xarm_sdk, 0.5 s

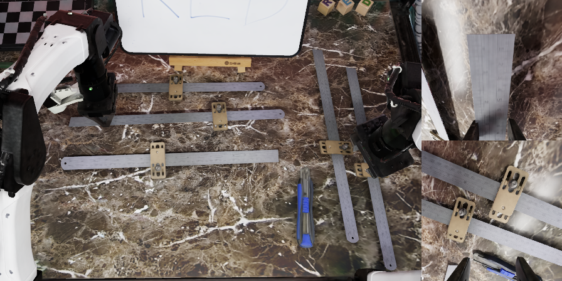R 267 -337 99, 7 0 -100, -92 -40 -6, 43. L 381 197 45, -22 -1 -98, 98 3 -22, 27. Camera 3 -14 839, 38 -2 -93, -1 -100 2
right.set_servo_cartesian([266.7, -337.4, 99.2, -176.5, -1.7, -66.6])
right.set_gripper_position(391)
left.set_servo_cartesian([380.7, 196.8, 45.0, -167.4, 0.0, 92.0])
left.set_gripper_position(249)

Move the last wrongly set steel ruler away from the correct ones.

right.set_servo_cartesian([271.1, -334.9, 102.8, -175.8, -2.2, -65.0])
right.set_gripper_position(398)
left.set_servo_cartesian([386.2, 189.8, 74.8, -170.6, 3.7, 91.9])
left.set_gripper_position(0)
